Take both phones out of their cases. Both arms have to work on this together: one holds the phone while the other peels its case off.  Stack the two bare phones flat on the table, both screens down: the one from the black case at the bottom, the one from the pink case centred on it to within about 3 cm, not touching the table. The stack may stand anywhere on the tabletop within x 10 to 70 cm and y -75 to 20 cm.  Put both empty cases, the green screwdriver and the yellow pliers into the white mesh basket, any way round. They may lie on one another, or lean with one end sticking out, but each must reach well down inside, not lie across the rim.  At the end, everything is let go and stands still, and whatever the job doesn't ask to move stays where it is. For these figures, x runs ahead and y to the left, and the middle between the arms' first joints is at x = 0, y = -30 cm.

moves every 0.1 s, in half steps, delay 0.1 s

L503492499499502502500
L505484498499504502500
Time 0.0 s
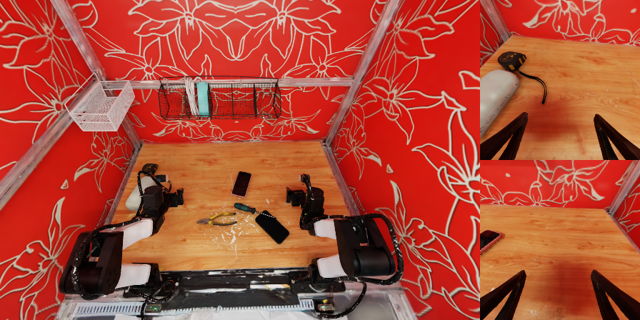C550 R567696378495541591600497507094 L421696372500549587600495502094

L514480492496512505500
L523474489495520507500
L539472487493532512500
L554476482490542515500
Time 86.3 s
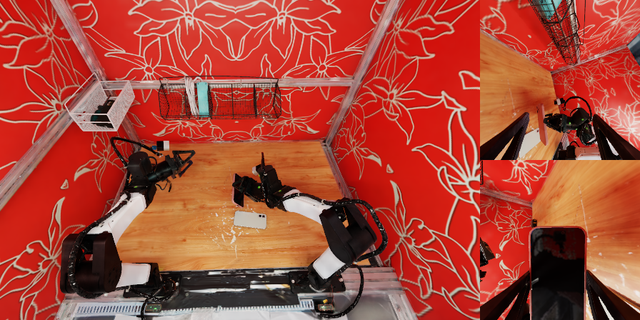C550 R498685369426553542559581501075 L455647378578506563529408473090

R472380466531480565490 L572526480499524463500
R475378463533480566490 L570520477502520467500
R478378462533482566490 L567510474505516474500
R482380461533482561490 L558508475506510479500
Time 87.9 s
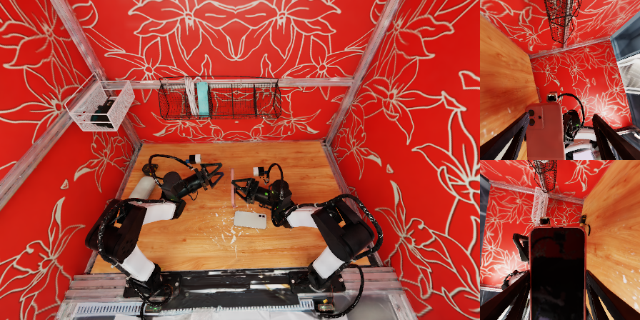C550 R493666360407499537506598518075 L482656371587486548500404473090

R498464478515494512490 L496520499
R498468478514494509490 L497520497
R499468478514494509490 L497518497
R501470481514496509490 L497518497
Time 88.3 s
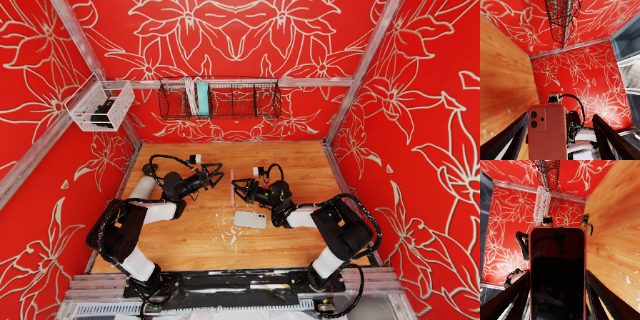C550 R493666359406497535504598519075 L482656372586487549500404473090

R500468487512496509490 L499516497
R501472492510498508490 L499510497
R501478496509500505490
R501484498505500504490
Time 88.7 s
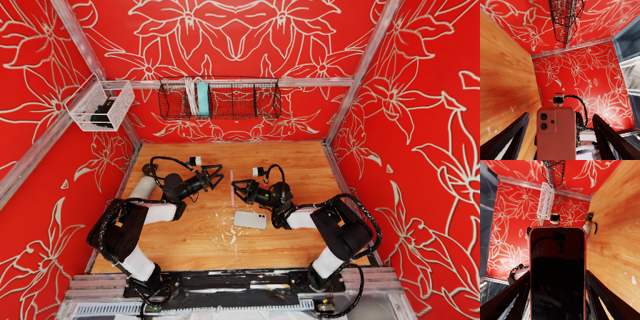C550 R493663358406493533501597523075 L482659371586488549501403474090

R501490498
R500494500
hold
hold
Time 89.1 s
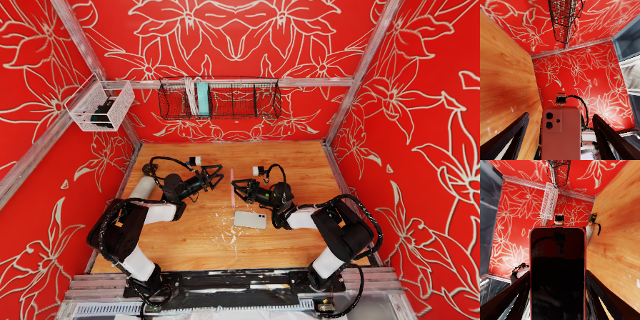C550 R493661357406491532499597525075 L482658371586488549501404473090

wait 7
L515500495
L528500489
L528500489
L524500494
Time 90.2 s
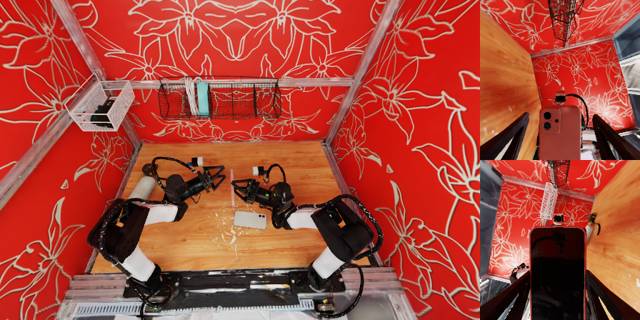C550 R493662357406492533500597524075 L485658369587487548501404473090

L518500498
L518502498
L516502497
L511504498
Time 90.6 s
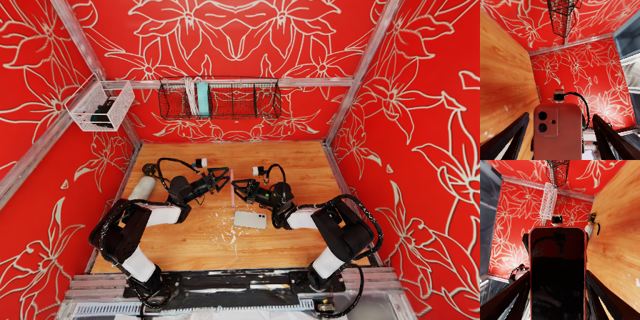C550 R493662357406492533500597524075 L489658368587487548501404473090

L510506495
L509506493499500502500
L510508491
L504504495
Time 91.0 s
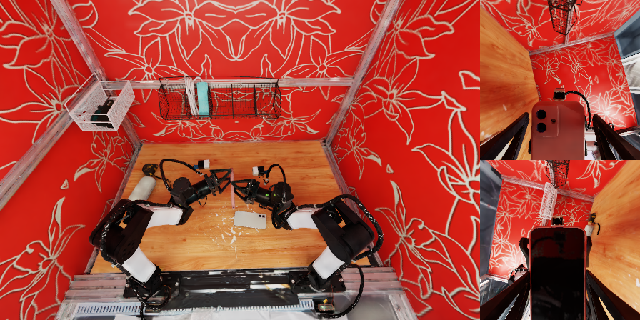C550 R493662357406492533500597524075 L491659366587487548501404473090

hold
hold
hold
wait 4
L499498502500500500460
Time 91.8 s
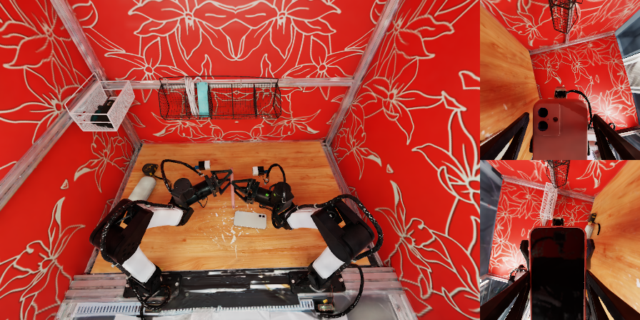C550 R493662357406492533500597524075 L492660366587488548501404473090

L499498502500500500460
L500498500501500498460
L500498500501500498460
L500498500500500500460
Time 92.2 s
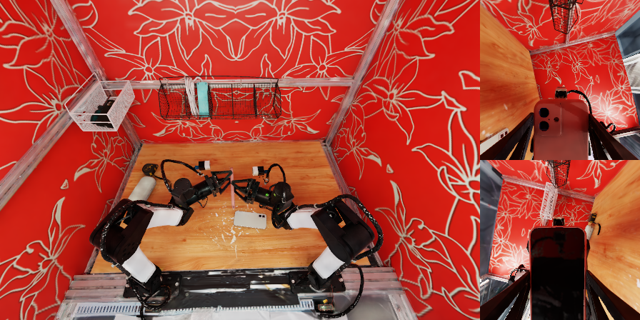C550 R493662357406492532500597524075 L492660366587488548502404473074

hold
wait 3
R502502501500502500520
R502502501500502500520
R502502501500500500518
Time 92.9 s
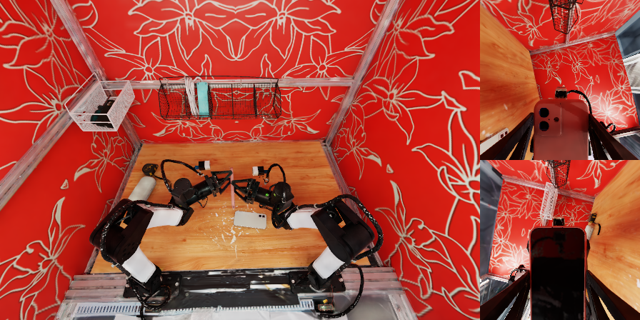C550 R493661357406491533499597525084 L492660366587488548502404473074

R501506498 L500494500
R499510497 L500492500
R501510498 L498492499
R501510498 L498492499
R499510497 L500492500
R526514486 L501492498
